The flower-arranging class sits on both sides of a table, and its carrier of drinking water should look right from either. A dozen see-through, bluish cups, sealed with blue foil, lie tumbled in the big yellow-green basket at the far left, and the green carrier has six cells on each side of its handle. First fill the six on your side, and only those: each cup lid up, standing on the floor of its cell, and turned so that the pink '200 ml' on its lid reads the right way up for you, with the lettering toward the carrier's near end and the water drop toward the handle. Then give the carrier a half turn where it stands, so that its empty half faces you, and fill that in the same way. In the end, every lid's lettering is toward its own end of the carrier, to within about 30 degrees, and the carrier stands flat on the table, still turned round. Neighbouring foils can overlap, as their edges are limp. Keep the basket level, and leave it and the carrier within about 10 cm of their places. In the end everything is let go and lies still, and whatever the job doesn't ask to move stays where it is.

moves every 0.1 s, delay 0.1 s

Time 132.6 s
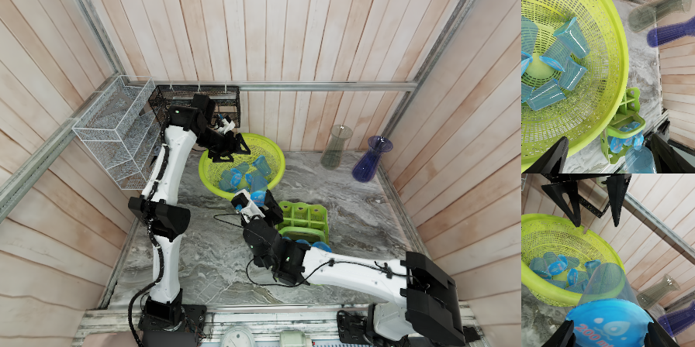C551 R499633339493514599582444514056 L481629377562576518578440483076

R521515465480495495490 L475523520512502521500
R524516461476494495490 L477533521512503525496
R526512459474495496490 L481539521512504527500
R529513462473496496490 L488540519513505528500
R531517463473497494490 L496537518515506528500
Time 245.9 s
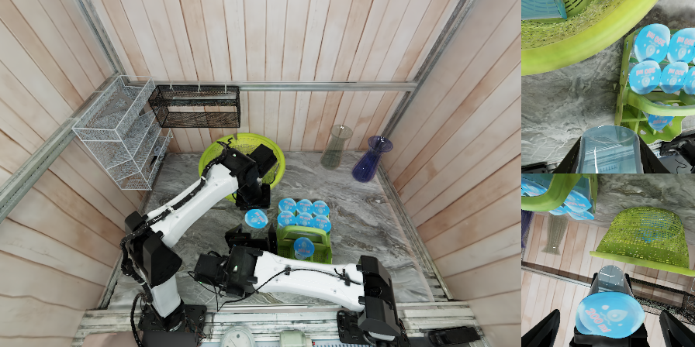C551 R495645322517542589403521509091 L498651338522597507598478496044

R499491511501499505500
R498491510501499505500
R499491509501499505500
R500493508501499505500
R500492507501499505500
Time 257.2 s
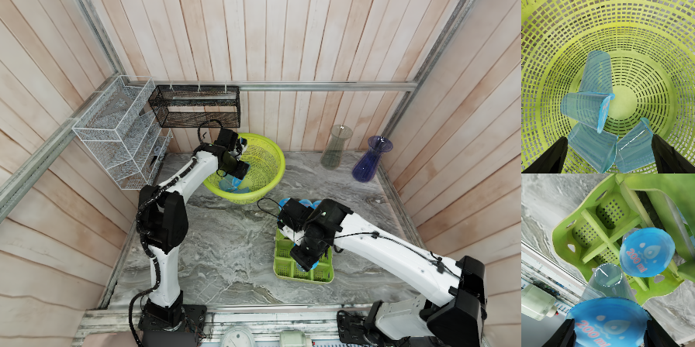C551 R534664303501600500573499568056 L474668395519586547588507453078

R502510498 L504533533517512499500
R501511498 L504529531516511499500
R501511497 L504526529516510498500
R501513497 L506521525513508498500
R502513497 L508518522509506498500
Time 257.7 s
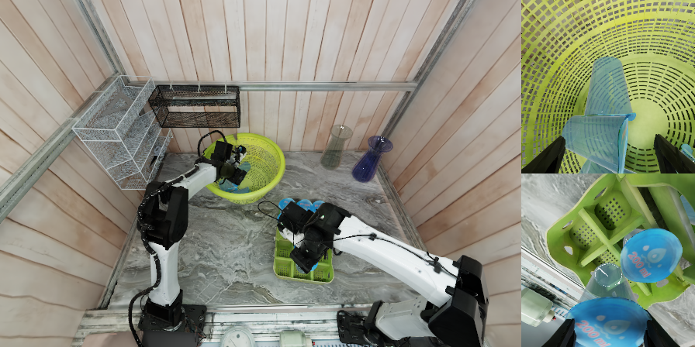C551 R534668302501600500573499568056 L471680402523579557582516445082

R501516498 L511512518506504498500
R501518499 L511508514504503498500
R500522499 L510504511503503497500
R500522500 L509502510503503497500
R500521500 L509501509503503497500
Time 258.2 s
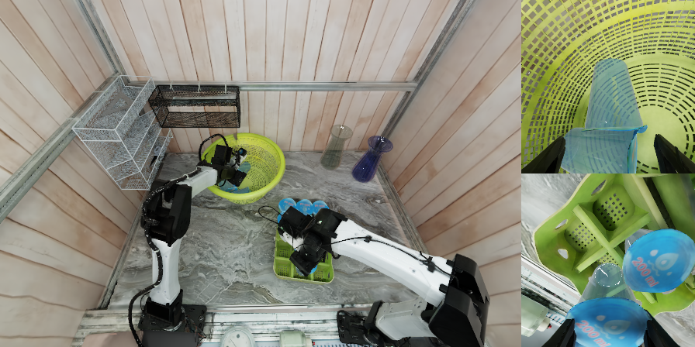C551 R534674302501600500573499568056 L471684405524576560581519444082

R500519500 L509501509502502498500
R500517500 L508502508502502498500
R500516500 L507502507502502498500
R501515499 L505502503
R501515499 L504500502
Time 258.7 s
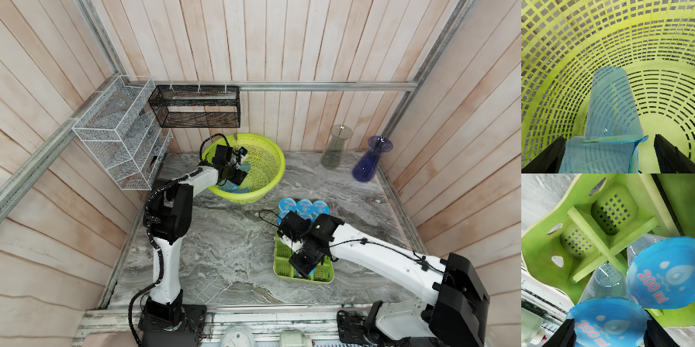C551 R534678302500600501573500568056 L473685407526575561580519443082

R501515499 L502499501
R501515499
R502514498
R502512498
R502510499498499498490
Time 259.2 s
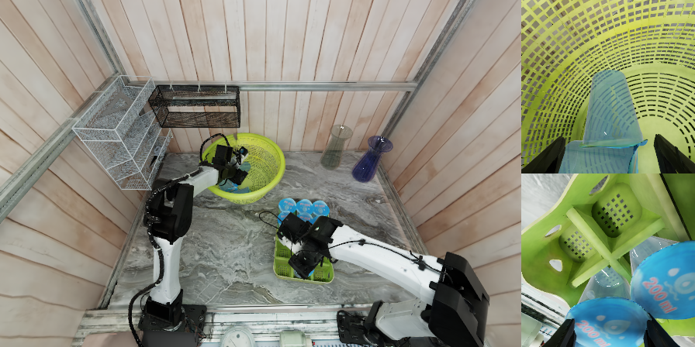C551 R534681302499600501573500568056 L473685408527574561580519442082

R502509499498499498490
R502509498498499498490
R502509498499499498490
R502508498499499498490
R502505499
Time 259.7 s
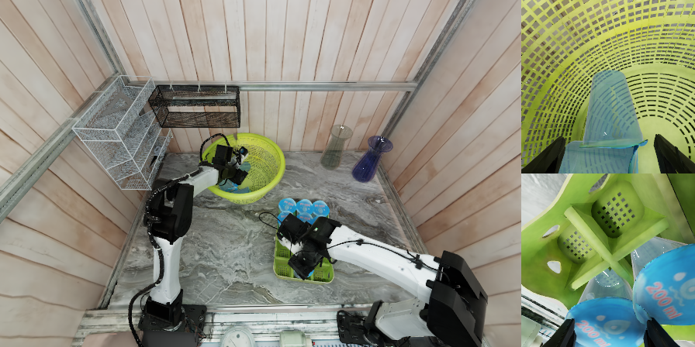C551 R534682301499600500573500568056 L473685408527574561580519442082

R501502500
hold
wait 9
R501501500500499499514 L501502501
R501501500500499499512 L502504503
R501497500500500499511 L503510507
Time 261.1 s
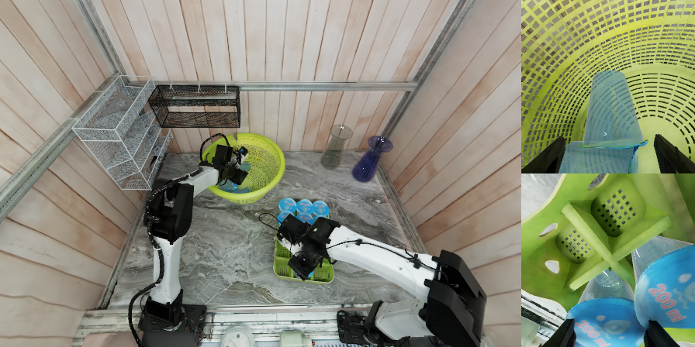C551 R534683301500600499573501569061 L473685408527574561580519443082

R499493503 L504514510
R498481503 L505517511
R498474503 L506515512
R497472504 L505509510
R498472501 L504503508
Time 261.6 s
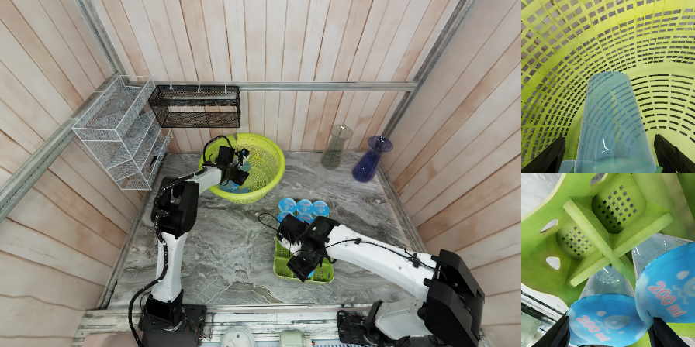C551 R534681301501600499572500569067 L474691411527576560580518442082

R500474498 L504499505
R501474496 L503499504
R501475496 L503500504
R500476495 L503501503
R500478496 L503501503
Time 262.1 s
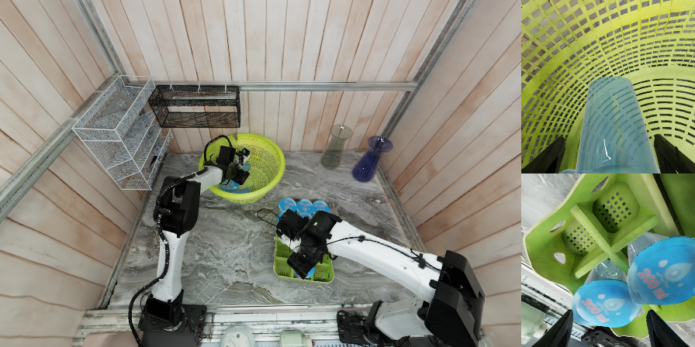C551 R534676302502600499572499569067 L475692413527575560580518442082

R499477496 L503502502
R500476496 L503502502
R499476496502501503500 L503502502
R499479496502501503500 L502503501
R499482496 L501503500
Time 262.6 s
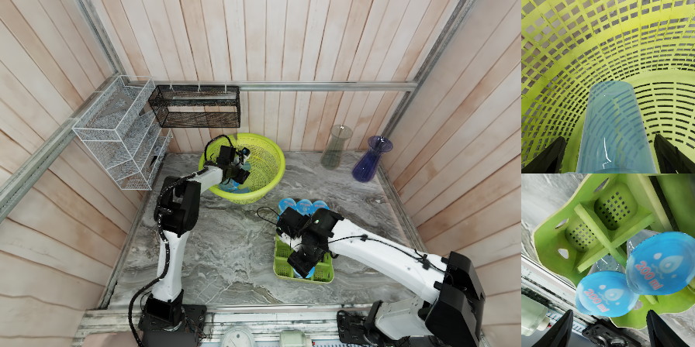C551 R534673301502600499572499569067 L475691414527574561580519442082

R499484496 L501504499
R499484497 L500505499
R499487498 L500505498
R500492498 L500505498
R500498498 L500505498
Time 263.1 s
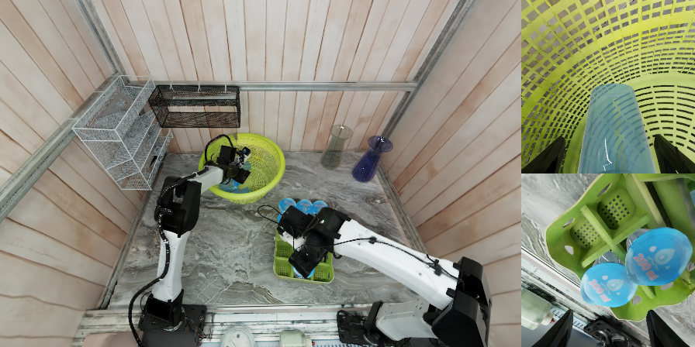C551 R534669301500600501572499569067 L475691414527573562580519443082

L500505498
L500505498
L500505498
L500505497
L500505497
L500505497498500500460
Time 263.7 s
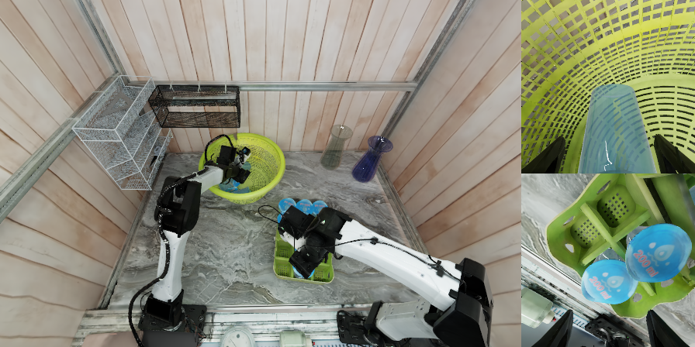C551 R534669300500600501573499569067 L475691414527573562580519443082

L500505497498500500460
L497504499499500501460
L496504499498500500460
L496504499498500500460
L497504498498500500460
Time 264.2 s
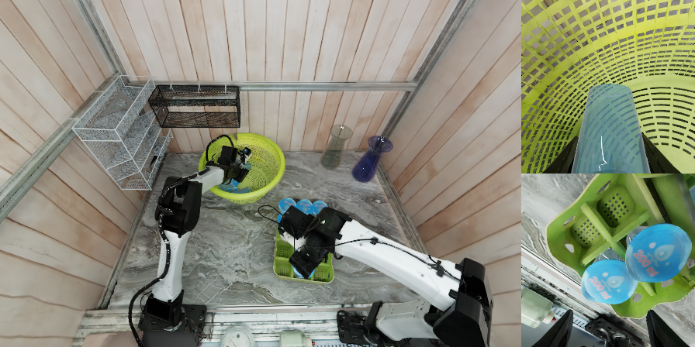C551 R534669300500600501573499569067 L476691414527573562580519443054

L498504498
L499504498
L498504498
L499504498
L499504498
L499504498
L499504498
L499504498
R500500500499499499513 L499499499
R500501500499499499513 L499495499
R500501500500500500520 L499483500
R501501500500500500513 L499470501
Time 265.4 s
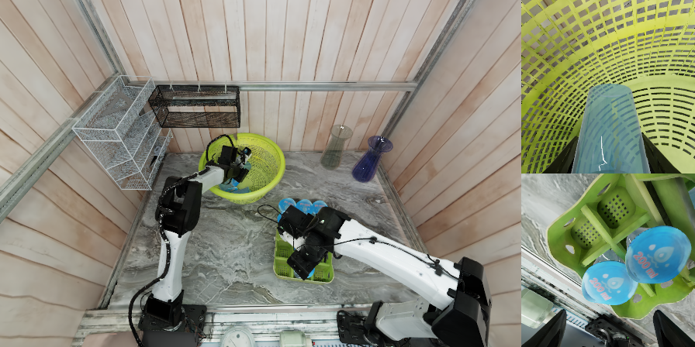C551 R534669301500600501573499569082 L476691414527574562580519443054

R501500499500500500507 L500456500
L500443499
L501443501503500498490
L503435495502498495490
L505426489502496493490
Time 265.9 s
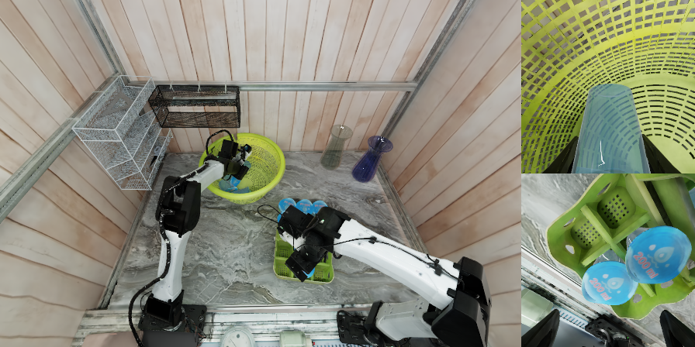C551 R534669301500600501573499569092 L476687413525579556580516442054

L505428491503496493490
L505426490504496493490
L507425483502495492490
L508424474499493490490
L507431478500494491490
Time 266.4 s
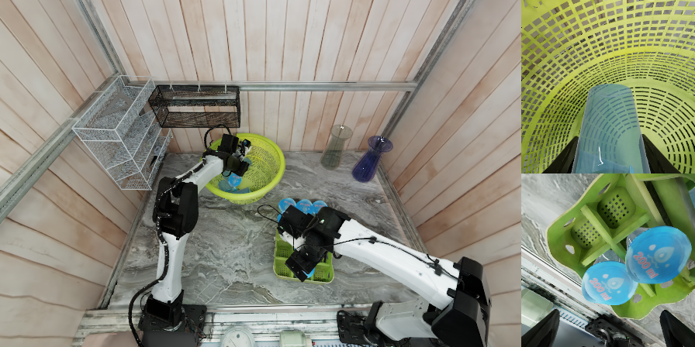C551 R534669301500600501573499569092 L477679410526580554584510446054

L508430474499494490490
L508432470498492489490
L508428466497490488490
L508431474500493489490
L508430473501493489490
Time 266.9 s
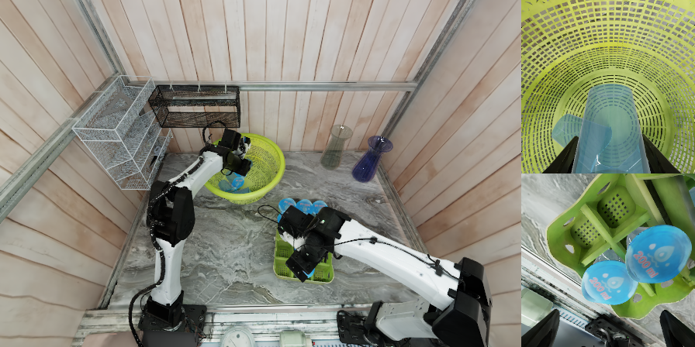C551 R534669301500600501573499569092 L480669399526584547589498454054

L506432470499491488490
L505432462497490487490
L505436470500492489490
L505436469501492489490
L503440466499491489490
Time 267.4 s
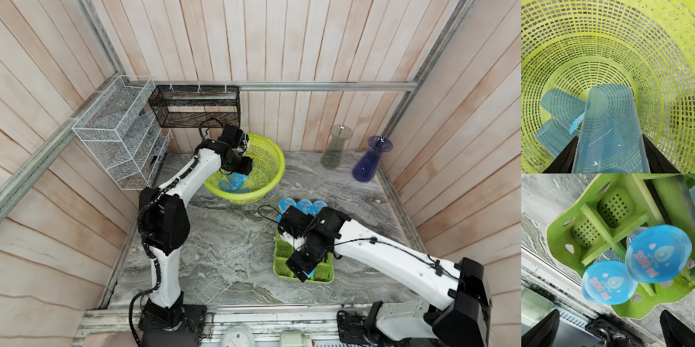C551 R534669301500600501573499569092 L483660389529586543593486465054

L503440458496489488490
L502440456496489488490
L501441452495488487490
L499445450494487487490
L498452453494488488490
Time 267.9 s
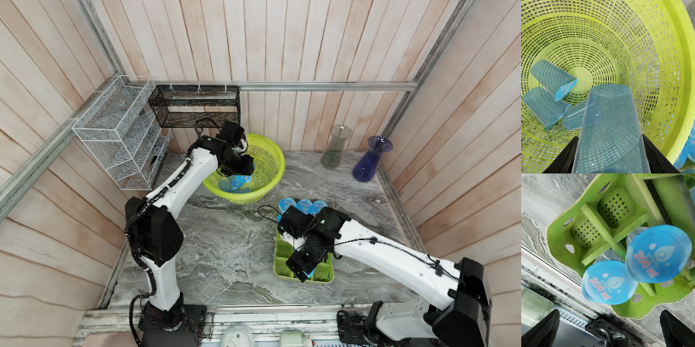C551 R534669301500600501573499569092 L485649377531587538595475480054

L497458450492488489490
L496462448490487489490
L496465453491488490490
L495466451490487489490
L495467448490486489490
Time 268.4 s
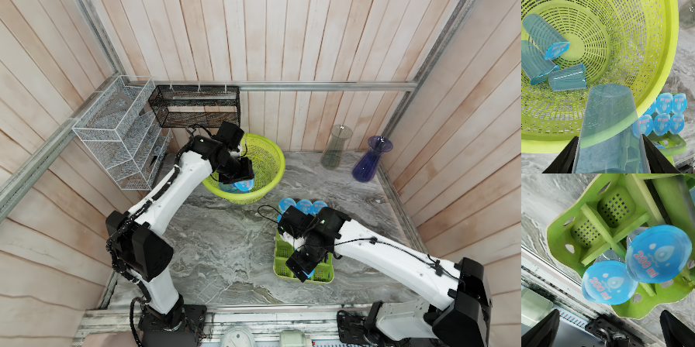C551 R534669301500600501573499569092 L486642363534589531593464499054

L495471455492488490490
L495472453491487490490
L495475452489486489490
L495480448486484489490
L496481446485483488490
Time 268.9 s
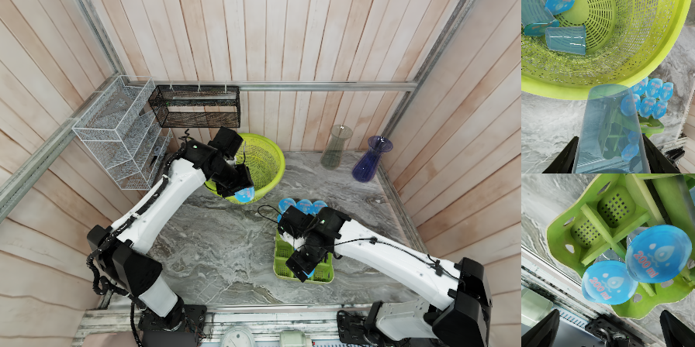C551 R534669301500600501573499569092 L486640348537590523589458520054

L497485449484482488490
L497488452483482488490
L499494456482482489490
L500497459482482489490
L502501461482483489490
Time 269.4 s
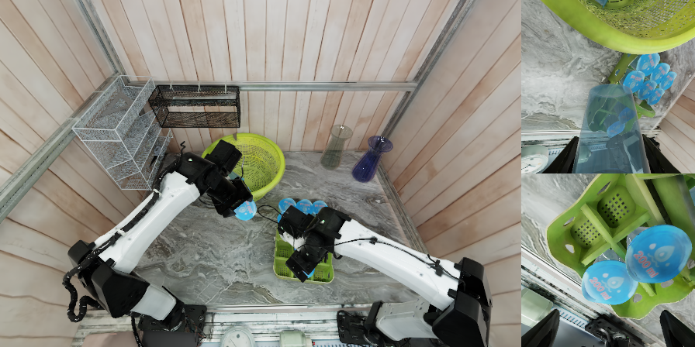C551 R534669301500600501573499569092 L486643333542590510577459549054

L504502464483483489490
L506504468483483489490
L507506471483483488490
L507510473483484489490
L507513474483484489490
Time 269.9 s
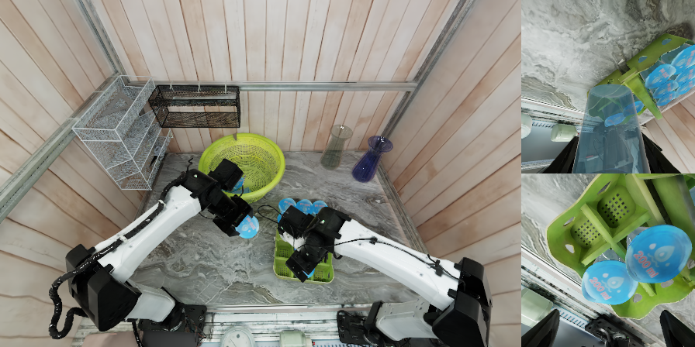C551 R534669301500600501573499569092 L488653322546589496561471574054

L507515475483484489490
L507516476482485489490
L507517477483485489490
L506515480484486489490
L505506485488489489490
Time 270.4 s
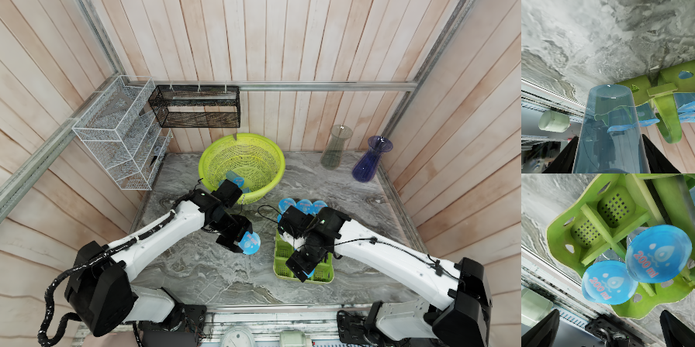C551 R534669301500600501573499569092 L488669313552584483544491589054

L505501488492491490490
L505498492494493490490
L503500491495494492490
L502497492495495492490
L502496494497496493490
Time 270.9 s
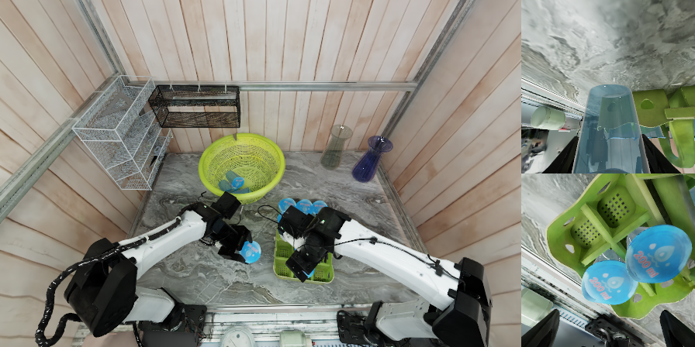C551 R534669301500600501573499569092 L489678309558579479535500594054

L502494495498497494490
L501494496499498494490
L501495495498499495490
L500495495498499495490
L500495496498499496490
